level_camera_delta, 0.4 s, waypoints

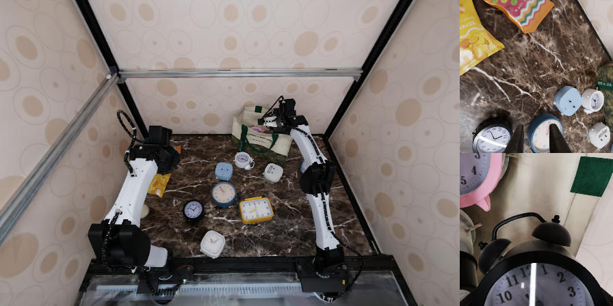R 260 673 782, 0 62 78, -4 -78 62, 86. L -229 642 476, 3 86 51, 67 -40 62, 23. Camera 882, 1 77 64, 100 -1 0

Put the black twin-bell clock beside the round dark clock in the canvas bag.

R502517497494496498459 L500500500500500500501
